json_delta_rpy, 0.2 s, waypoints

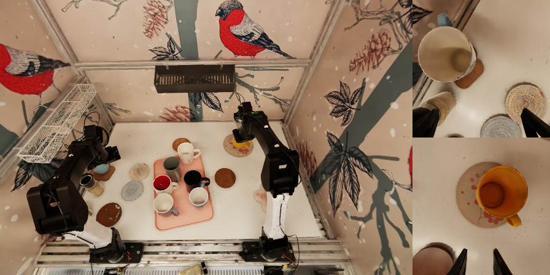R 473 -239 149, 34 2 -94, 25 -96 7, 29. L 352 416 145, 32 26 -91, 50 -86 -7, 92. Camera -127 -65 877, 65 1 -76, -1 -100 -1

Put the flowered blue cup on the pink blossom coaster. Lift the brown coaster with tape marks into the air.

{"right": {"position": {"x": -17.9, "y": 21.8, "z": 10.9}, "rotation": {"roll": -0.9, "pitch": -1.1, "yaw": 4.0}, "grip": 0.32}, "left": {"position": {"x": -20.3, "y": -18.7, "z": -1.2}, "rotation": {"roll": -0.6, "pitch": 3.4, "yaw": -5.9}, "grip": 1.00}}
